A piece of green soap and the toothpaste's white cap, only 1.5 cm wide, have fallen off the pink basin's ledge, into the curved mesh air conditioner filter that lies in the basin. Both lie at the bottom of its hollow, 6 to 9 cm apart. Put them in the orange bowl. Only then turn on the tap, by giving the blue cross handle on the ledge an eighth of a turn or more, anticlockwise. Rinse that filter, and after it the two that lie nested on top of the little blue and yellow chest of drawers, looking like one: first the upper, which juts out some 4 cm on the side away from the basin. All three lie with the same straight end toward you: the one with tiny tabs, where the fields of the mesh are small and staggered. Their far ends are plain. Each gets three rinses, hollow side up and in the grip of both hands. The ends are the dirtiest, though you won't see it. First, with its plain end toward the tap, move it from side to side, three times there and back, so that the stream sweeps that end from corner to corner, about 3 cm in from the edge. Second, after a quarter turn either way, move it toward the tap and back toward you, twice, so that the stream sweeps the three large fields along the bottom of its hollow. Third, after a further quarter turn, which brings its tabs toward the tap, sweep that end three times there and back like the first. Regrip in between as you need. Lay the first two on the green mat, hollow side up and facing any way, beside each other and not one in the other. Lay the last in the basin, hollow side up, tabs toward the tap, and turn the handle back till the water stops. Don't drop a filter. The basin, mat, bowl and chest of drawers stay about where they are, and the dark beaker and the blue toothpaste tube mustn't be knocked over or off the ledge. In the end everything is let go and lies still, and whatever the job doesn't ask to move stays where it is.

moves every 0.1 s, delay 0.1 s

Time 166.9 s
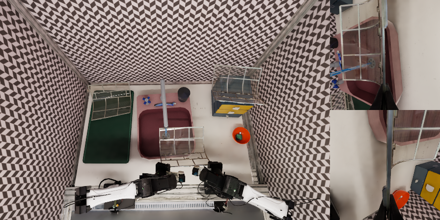C571 R554748264496583556498444583001 L498743259537578551500555417001

R453494504502497502500 L456494495502495499500
R454493503502497502500 L456494495502495499500
R453493502502496502500 L456493494502495499500
R455493502502496502500 L457494494502495499500
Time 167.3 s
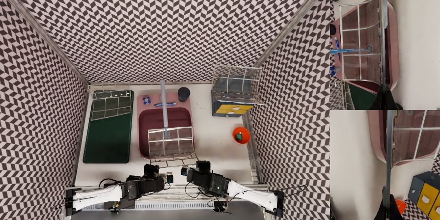C571 R539749265493583555494445583001 L484743257534578552503554416001

R454495500503496501500 L456494493502494499500
R455495499503496501500 L457494492502494499500
R458495498502496501500 L459494491502494499500
R469495500502497500500 L471495495502495499500
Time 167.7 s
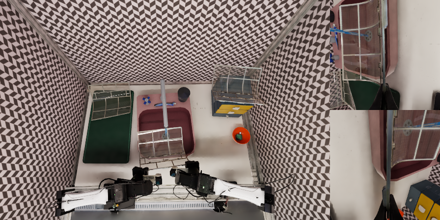C571 R525749264490583554491445583001 L470743254531578554507554416001

R475495500502498500500 L476495495502495498500
R478495499502498500500 L479495496502496498500
R479495499 L479495496502496497500
R480496499502499500499 L481496497502496498500
